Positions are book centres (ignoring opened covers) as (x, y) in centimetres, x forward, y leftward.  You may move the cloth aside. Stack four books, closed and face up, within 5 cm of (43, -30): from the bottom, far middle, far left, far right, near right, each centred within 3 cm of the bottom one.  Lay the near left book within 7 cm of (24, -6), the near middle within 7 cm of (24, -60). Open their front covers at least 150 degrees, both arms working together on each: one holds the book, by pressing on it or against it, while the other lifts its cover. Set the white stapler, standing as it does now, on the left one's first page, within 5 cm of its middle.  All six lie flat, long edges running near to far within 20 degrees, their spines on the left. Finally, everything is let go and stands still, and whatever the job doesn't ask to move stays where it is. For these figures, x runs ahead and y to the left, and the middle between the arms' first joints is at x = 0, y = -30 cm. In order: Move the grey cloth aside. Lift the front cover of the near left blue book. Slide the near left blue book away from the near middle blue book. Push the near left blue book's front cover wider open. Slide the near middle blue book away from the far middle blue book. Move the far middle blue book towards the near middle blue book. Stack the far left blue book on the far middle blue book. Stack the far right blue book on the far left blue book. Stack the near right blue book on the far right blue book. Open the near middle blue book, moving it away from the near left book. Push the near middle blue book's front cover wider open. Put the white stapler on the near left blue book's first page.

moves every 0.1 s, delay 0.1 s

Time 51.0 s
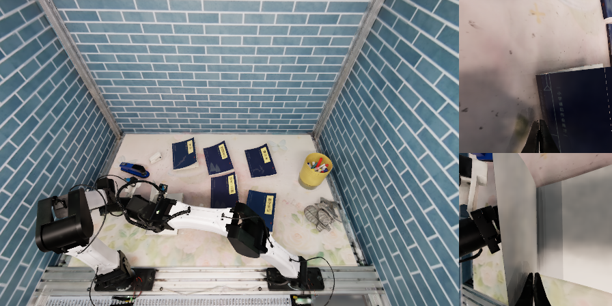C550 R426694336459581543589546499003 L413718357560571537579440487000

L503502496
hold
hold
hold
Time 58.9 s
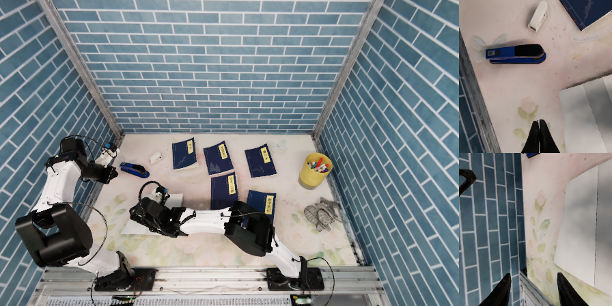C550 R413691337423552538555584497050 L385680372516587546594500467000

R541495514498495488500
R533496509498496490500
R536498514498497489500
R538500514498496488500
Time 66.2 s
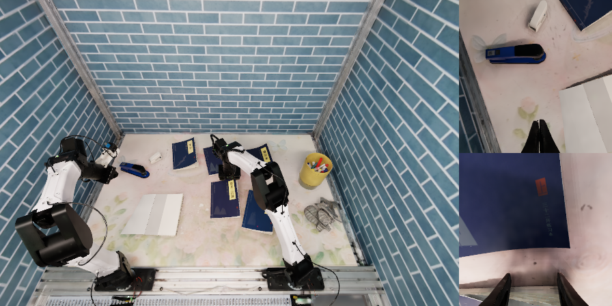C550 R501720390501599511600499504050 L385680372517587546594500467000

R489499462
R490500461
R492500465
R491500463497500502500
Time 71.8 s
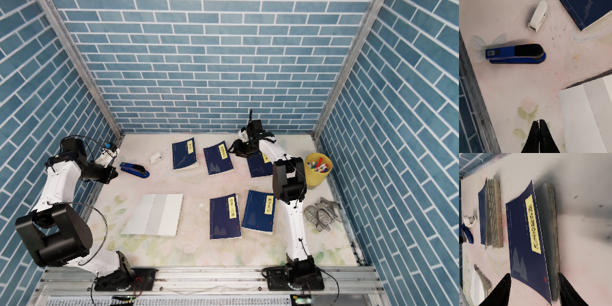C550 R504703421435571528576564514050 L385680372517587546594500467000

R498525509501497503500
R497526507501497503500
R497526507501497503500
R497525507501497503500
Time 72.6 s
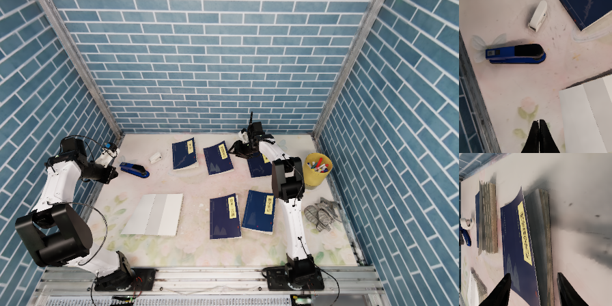C550 R504708424433569528574565515050 L385680372517587546594500467000

R498518502500498502500
R498518501499498502500
R498517501
R499513500
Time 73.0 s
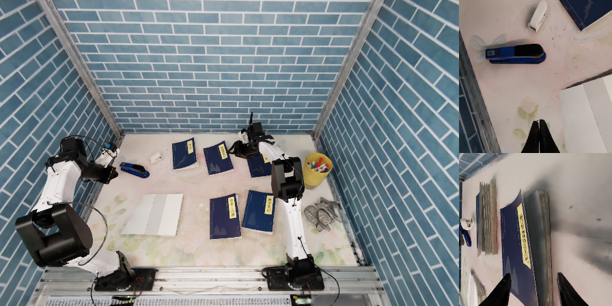C550 R504710425432568528573566516050 L385680372517587546594500467000

R499506500
hold
R500496501
R500497500
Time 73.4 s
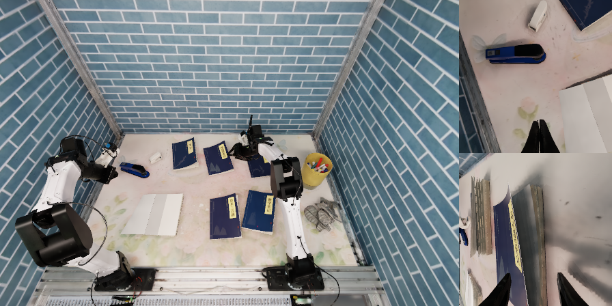C550 R504713425432568527573567516050 L385680372517587546594500467000

R500497500
R500497500
R500497500
R500497500
R500497500
R500498500
R500498500
R497498499501498500500
R493498498500497500500
R489498497
R486500495
R485505492
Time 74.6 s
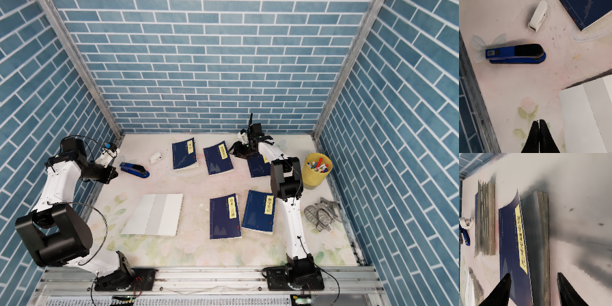C550 R503710426431567528572567518050 L385680372517587546594500467000

R481505490
R482503491
R484500492
R487489494
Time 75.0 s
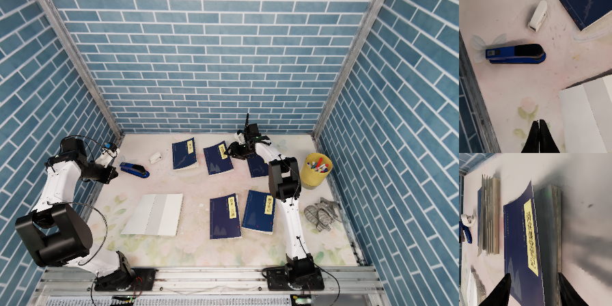C550 R499710424430567526572567519050 L385680372517587546594500467000

R488478495
R485467495
R482458494
R477454491
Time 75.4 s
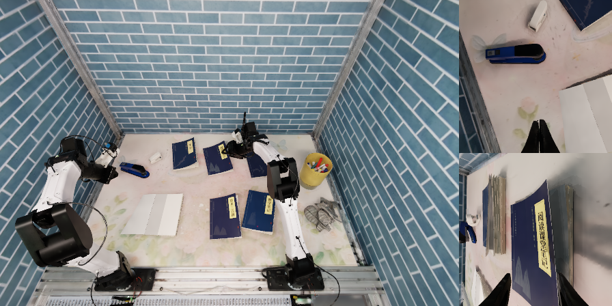C550 R495706423430567525571568518050 L385680372517587546594500467000

R474452488
R476461488
R480471488499502498500
R486481490499503498500
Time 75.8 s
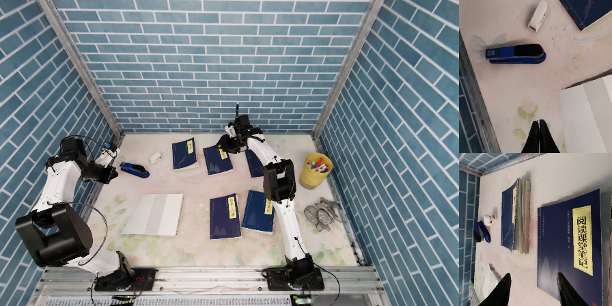C550 R487695422429566525571568520050 L385680372517587546594500467000

R493488493499503498500
R494490496500503498500
R494491496
R493492496
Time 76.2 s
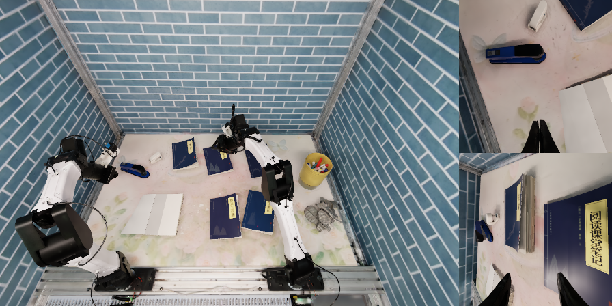C550 R484695420430567524571568518050 L385680372517587546594500467000

R493494496
R494497497
R495498498
R497496498
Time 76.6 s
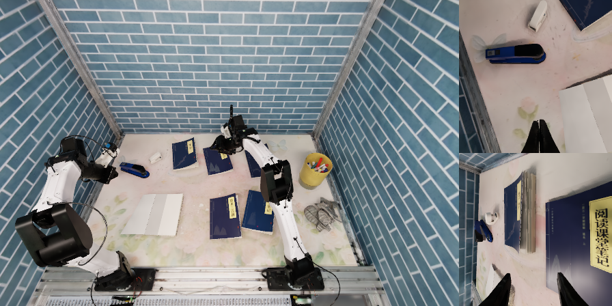C550 R483696419431568524572567518050 L385680372517587546594500467000

R497493499
R497491499
R497490498
R497490498
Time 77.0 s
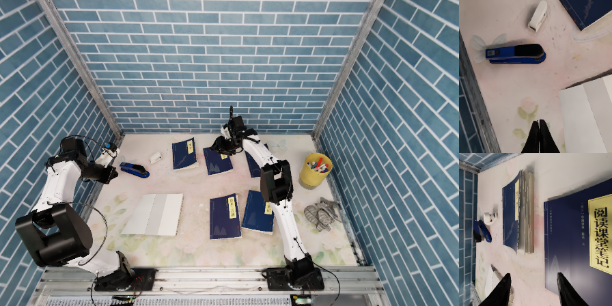C550 R482697419431568524572567517050 L385680372517587546594500467000

R497491498
R499493500
R500497501
R502502501
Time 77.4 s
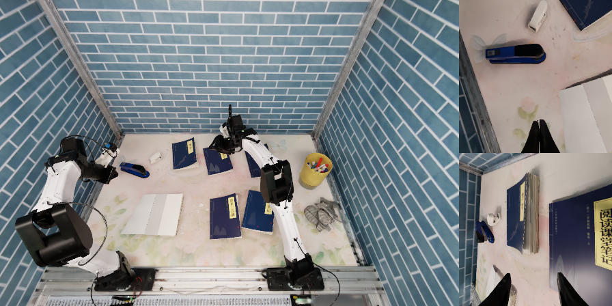C550 R481693419431568526572567518050 L385680372517587546594500467000

R502504500
R501504500
R501503500
R501502500
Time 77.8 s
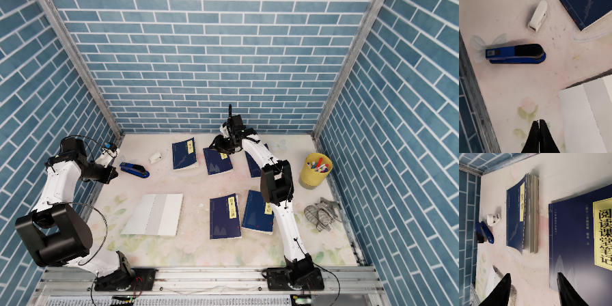C550 R481694419431568526572566518050 L385680372517587546594500467000

R501502500
R501502500
R501502500
R501502500
R503504500499500500460
R505507501499500500460
R507508501499500500469
R507508502500499500489
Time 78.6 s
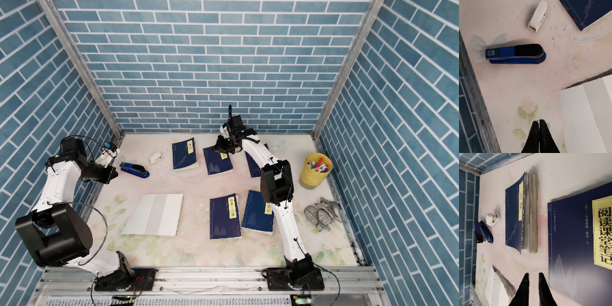C550 R482695419432568525573566517006 L385680372517587546594500467000

R506504503
R505503504
R505505503
R504505501
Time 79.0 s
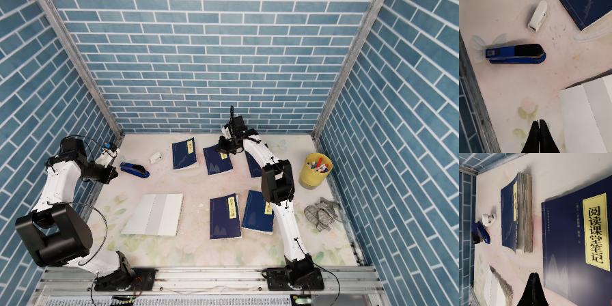C550 R484696419432569526573566517000 L385680372517587546594500467000

R505506501
R505505502
R503502502501498502500
R501501501501498502500
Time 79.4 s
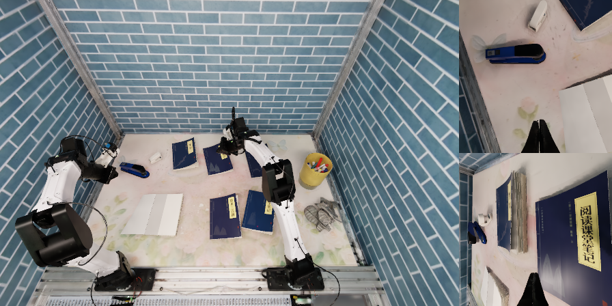C550 R486698420433569526574566516000 L385680372517587546594500467000

R500500500501498502500
hold
hold
R498497500501498502500
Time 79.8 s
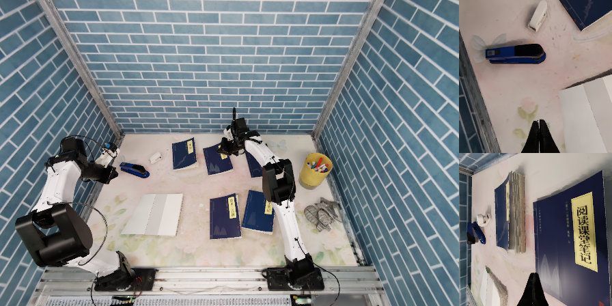C550 R486699420433569526574566516000 L385680372517587546594500467000

R499497500
hold
hold
hold
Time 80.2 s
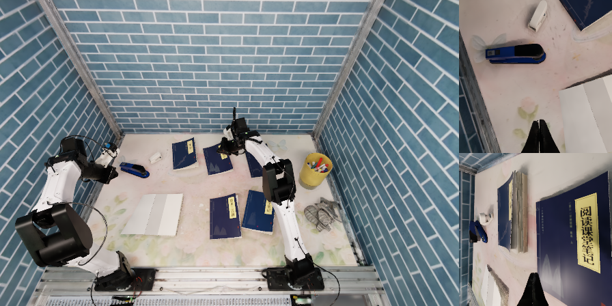C550 R486699420431568525572567518000 L385680372517587546594500467000

hold
hold
R514502504500500500540
R528504508500500500540
R535505510500501500535
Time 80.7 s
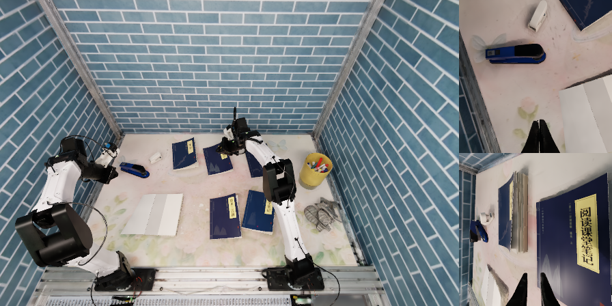C550 R487698420431567525572567518027 L385680372517587546594500467000

R539513509499501499511
R533519504498499499506
R524520500498498499500
R513525497497498499500
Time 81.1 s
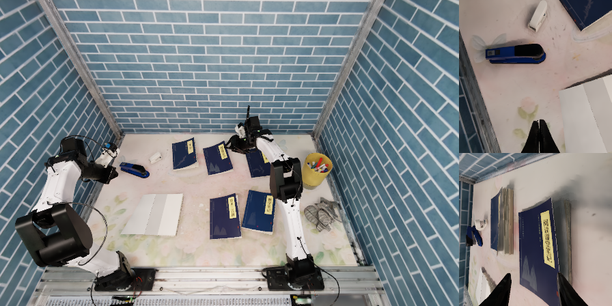C550 R501699426431567529572567518049 L385680372517587546594500467000

R505529495496498499500
R500529495497498499500
R500528498498498500500
R500528498
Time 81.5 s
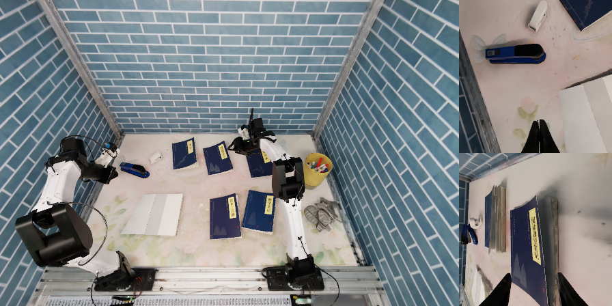C550 R504703425431567528572566518049 L385680372517587546594500467000

R500527499497499500500
R499528498497499500500
R500530498496499499500
R501533498495500499500
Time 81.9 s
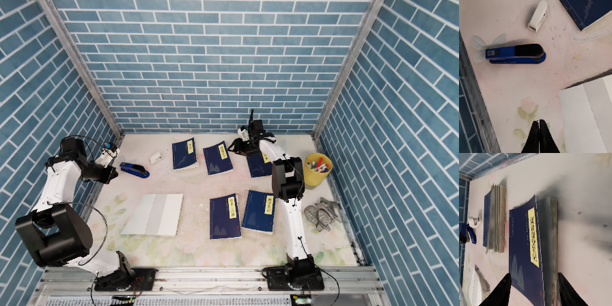C550 R503705425431566528572567520049 L385680372517587546594500467000

R501530498495500499500
R501527498495500499500
R501524497496500499500
R501524497495500499500
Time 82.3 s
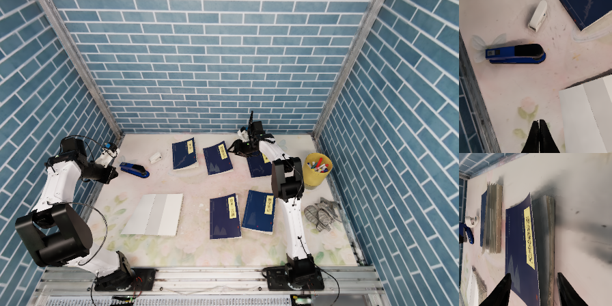C550 R503707426431566528572567520049 L385680372517587546594500467000

R501524497495500499500
R501523497495500499500
R501520497496500499500
R501511498
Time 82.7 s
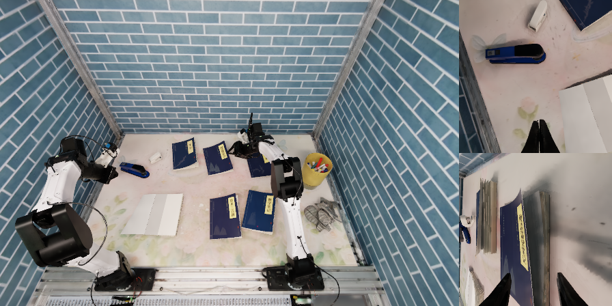C550 R504711425431567526572567519049 L385680372517587546594500467000

R501502499
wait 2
R496500497
R491502496
R487501495
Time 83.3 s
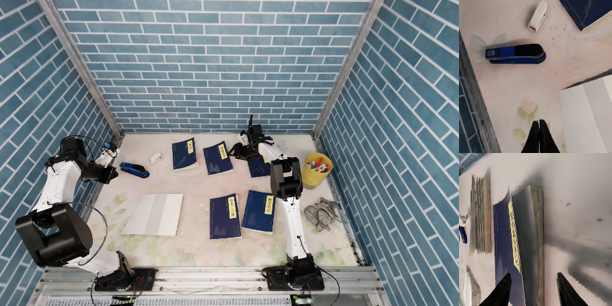C550 R504714424431568525572567518050 L385680372517587546594500467000

R485496497
R481492498
R480490498
R482487498
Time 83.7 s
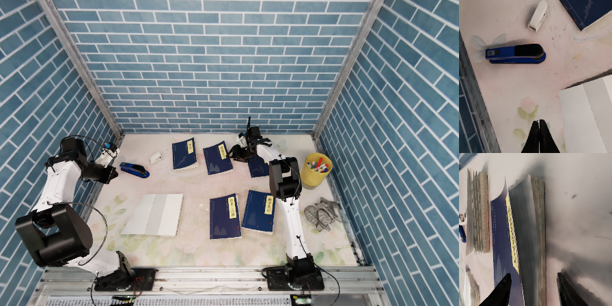C550 R501715423431568524572567517050 L385680372517587546594500467000

R485485499
R487472500502503500500
R488459500502503500500
R484447499503502500500
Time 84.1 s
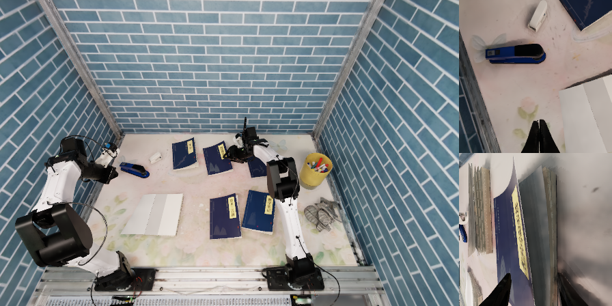C550 R498715422431568523572567516050 L385680372517587546594500467000

R479437498504501500500
R473429497505501500500
R469427495505501500500
R471440493504502500500
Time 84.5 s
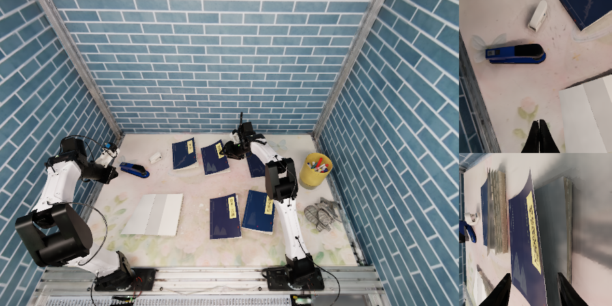C550 R492706422431569523572567516050 L385680372517587546594500467000

R476454492503502500500
R483467492
R489472496
R491474498503502500500
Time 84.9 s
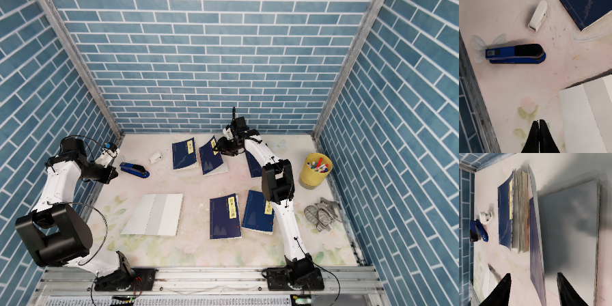C550 R485698420431569523572567517050 L385680372517587546594500467000

R490476499503502501500
R489479499503502501500
R489481499504502501500
R489484499504501501500
